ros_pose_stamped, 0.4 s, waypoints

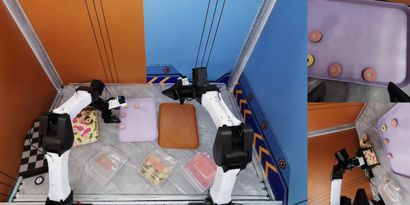R 457 -114 259, 32 87 -38, -23 -32 -92, 0. L 452 136 89, 9 -57 -82, -99 -16 0, 88. Camera -128 -62 881, 64 0 -77, 0 -100 -1
right_pose: {position: {x: 0.4572, y: -0.1137, z: 0.2585}, orientation: {x: -0.809, y: 0.190, z: -0.070, w: 0.552}}
right_gripper: {position: 0.0000}
left_pose: {position: {x: 0.4520, y: 0.1360, z: 0.0888}, orientation: {x: 0.726, y: -0.618, z: 0.230, w: 0.197}}
left_gripper: {position: 0.0878}

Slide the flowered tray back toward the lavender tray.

right_pose: {position: {x: 0.4571, y: -0.1137, z: 0.2585}, orientation: {x: -0.809, y: 0.190, z: -0.070, w: 0.552}}
left_pose: {position: {x: 0.4720, y: 0.2959, z: 0.0562}, orientation: {x: 0.795, y: -0.579, z: 0.142, w: 0.117}}
left_gripper: {position: 0.0882}
